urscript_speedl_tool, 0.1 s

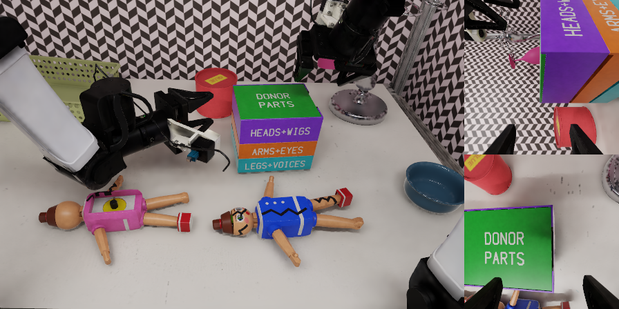R 170 278 549, -18 90 41, 98 14 11, 81. L -37 343 532, 79 2 62, 0 100 -3, 51. Camera 480, 2 65 76, 100 -3 0

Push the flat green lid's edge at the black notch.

speedl(in_tool([0.008, -0.004, -0.001, 0.00, 0.00, 0.00]), a=5) # right
rq_move(37) # right
speedl(in_tool([0.000, 0.000, 0.000, -0.01, -0.02, -0.05]), a=5) # left
rq_move(120) # left
